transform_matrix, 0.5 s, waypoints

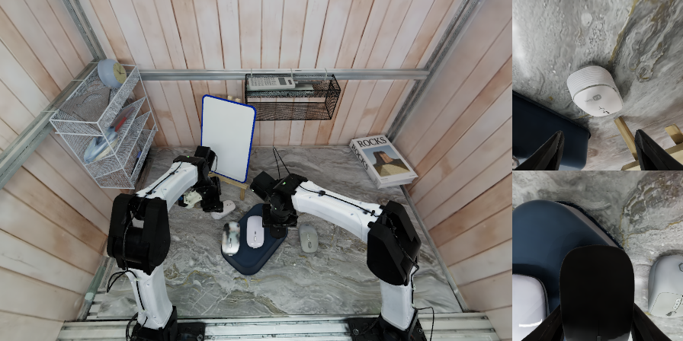R 305 -18 91, 16 0 -99, -1 -100 0, 55. L 398 189 80, 11 -25 -96, 98 17 7, 67. Camera -48 62 800, 63 -1 -77, -2 -100 0
right matrix: 0.987 -0.011 0.160 0.305 -0.011 -1.000 0.000 -0.018 0.160 -0.002 -0.987 0.091; gripper: 0.055
left matrix: -0.151 0.982 0.112 0.398 0.953 0.175 -0.246 0.189 -0.261 0.070 -0.963 0.080; gripper: 0.067

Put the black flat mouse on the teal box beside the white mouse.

right matrix: 0.986 -0.017 0.167 0.304 -0.017 -1.000 -0.001 -0.019 0.167 -0.002 -0.986 0.113; gripper: 0.067
left matrix: -0.171 0.983 0.071 0.401 0.950 0.184 -0.252 0.186 -0.261 0.025 -0.965 0.064; gripper: 0.083
